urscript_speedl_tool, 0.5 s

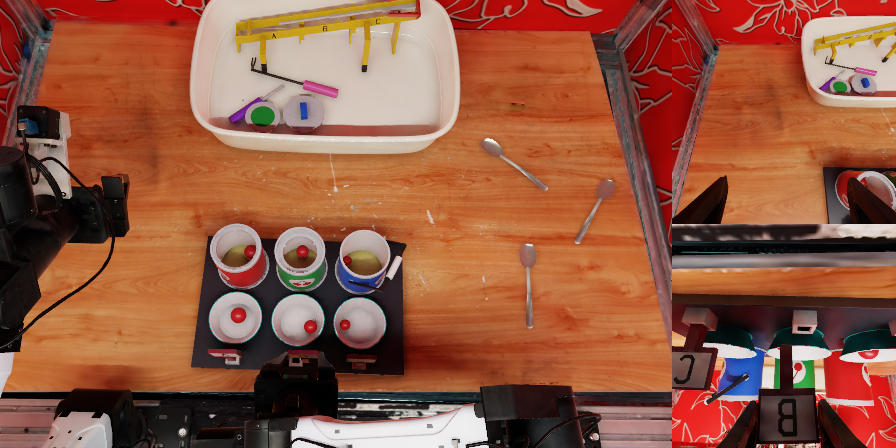R -21 764 104, 6 72 69, -100 4 4, 41. L -282 592 290, 1 64 77, 100 1 -1, 80. Camera 860, 3 93 37, 100 -3 0

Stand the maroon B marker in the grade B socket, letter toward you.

speedl(in_tool([0.000, 0.002, 0.000, 0.00, 0.00, 0.00]), a=5) # right
rq_move(255) # right
speedl(in_tool([0.000, 0.000, 0.000, 0.00, 0.00, 0.00]), a=5) # left
rq_move(20) # left
